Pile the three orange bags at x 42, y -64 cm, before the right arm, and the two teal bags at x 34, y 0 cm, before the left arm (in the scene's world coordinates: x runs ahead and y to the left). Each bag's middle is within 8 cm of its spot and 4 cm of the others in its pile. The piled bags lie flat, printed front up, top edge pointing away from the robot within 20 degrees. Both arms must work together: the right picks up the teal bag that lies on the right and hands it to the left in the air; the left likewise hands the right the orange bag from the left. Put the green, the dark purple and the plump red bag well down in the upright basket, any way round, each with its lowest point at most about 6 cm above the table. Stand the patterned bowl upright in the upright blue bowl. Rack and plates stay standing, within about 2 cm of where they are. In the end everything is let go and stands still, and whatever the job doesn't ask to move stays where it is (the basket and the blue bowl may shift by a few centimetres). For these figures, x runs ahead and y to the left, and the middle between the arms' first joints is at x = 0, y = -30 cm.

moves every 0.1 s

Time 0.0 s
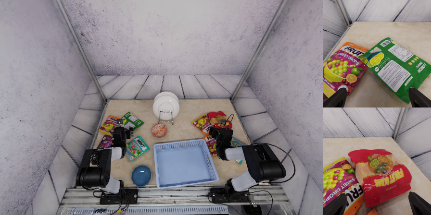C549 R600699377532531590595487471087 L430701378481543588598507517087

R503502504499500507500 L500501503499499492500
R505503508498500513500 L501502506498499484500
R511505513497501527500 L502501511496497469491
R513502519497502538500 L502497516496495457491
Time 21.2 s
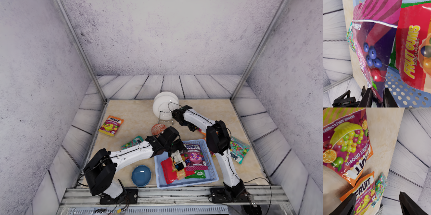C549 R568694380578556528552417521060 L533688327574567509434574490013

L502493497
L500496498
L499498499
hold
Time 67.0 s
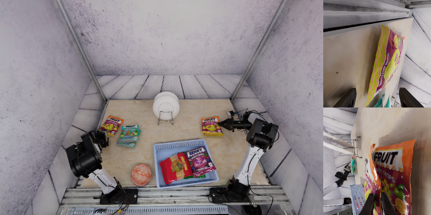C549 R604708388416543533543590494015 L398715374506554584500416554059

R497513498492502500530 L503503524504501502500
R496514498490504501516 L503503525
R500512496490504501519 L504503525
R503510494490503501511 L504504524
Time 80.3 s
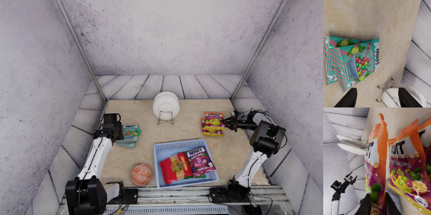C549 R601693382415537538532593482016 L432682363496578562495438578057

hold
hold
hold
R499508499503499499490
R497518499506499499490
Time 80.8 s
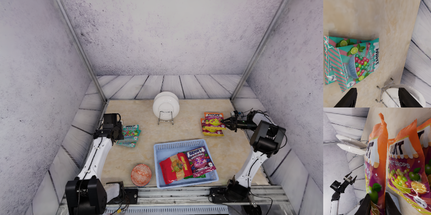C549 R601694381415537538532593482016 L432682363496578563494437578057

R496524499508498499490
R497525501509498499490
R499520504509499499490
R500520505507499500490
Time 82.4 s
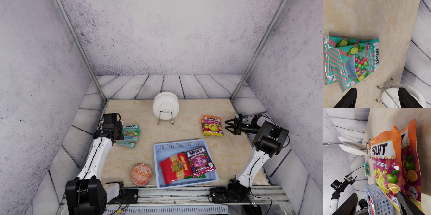C549 R608696378416534541531594485056 L432682363496578563494437578057

R471473472504480468500
R465487469507475458500
R469505469509476451500
R480520473510478448500
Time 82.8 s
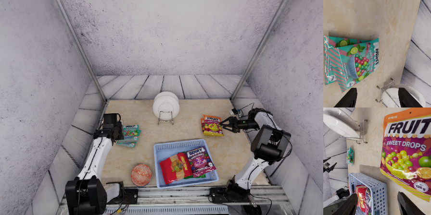C549 R595688369424559528562578504056 L432682363496578563494437578057

R496522481514483445500
R508518490519486444500
R516507497523490443500
R521498504527493444500
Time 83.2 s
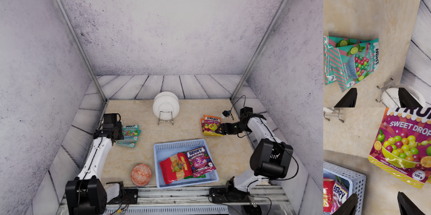C549 R591691361454584529588539527056 L432682363496578563494437578057

R526487509530498446500
R529479512532502448500
R529476514529506457500
R528474515526508466500
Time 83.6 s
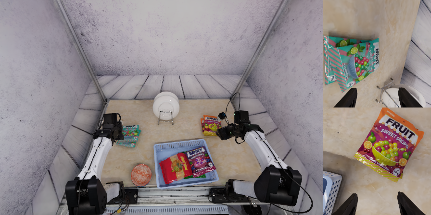C549 R592687359485586549593496536056 L432682363496578563494437578057

R525481517518508477500
R521487515512507484500
R516490514508505489500
R511493511506504491500
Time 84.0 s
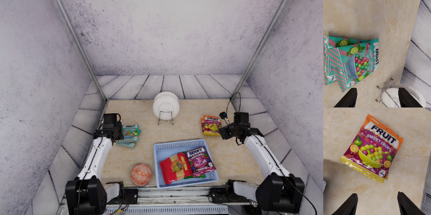C549 R596684361499581559593479530056 L432682363496578563494437578057

R509493509505503493500
R508494508505502494500
R507495507504502495500
R505496505503501496500
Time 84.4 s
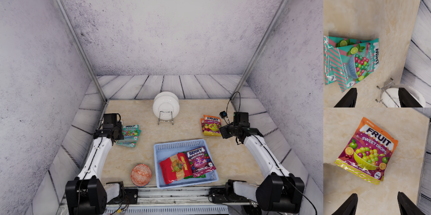C549 R598683363504579562592473528056 L432682363496578563494437578057

R503497503
R501498501
hold
hold
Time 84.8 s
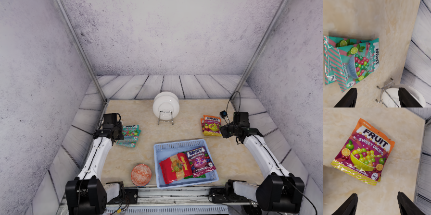C549 R599682363506578562592471527056 L432682363496578563494437578057

hold
hold
hold
hold
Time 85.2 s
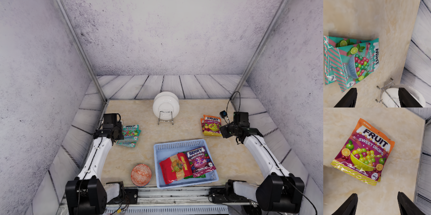C549 R599682363506578562592471527056 L432682363496578563494437578057

hold
hold
hold
hold
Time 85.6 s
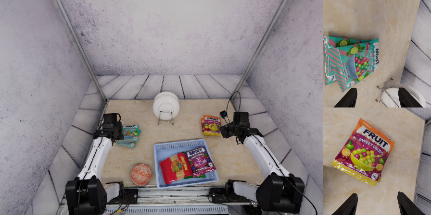C549 R599682363506578563592471527056 L432682363496578563494437578057

hold
hold
hold
hold
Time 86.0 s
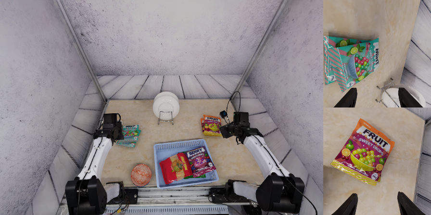C549 R599682363506578563592471527056 L432682363496578563494437578057

done
